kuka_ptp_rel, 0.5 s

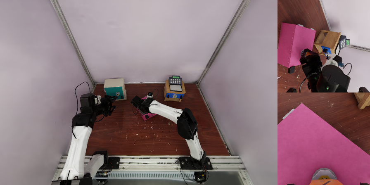R joints 53 122 105 -57 42 66, 379 -12 118, 63 -27 -73, -36 -93 3, 69. L joints 4 56 62 -39 36 -70, 290 222 296, 70 -56 -45, 37 -26 89, 69. Camera -112 59 873, 64 1 -77, 0 -100 -2

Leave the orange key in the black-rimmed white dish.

R: PTP_REL {A1 -1.69, A2 -4.81, A3 1.45, A4 -4.08, A5 -14.79, A6 -23.27}
R: GRIP(69.7)
L: GRIP(70.3)
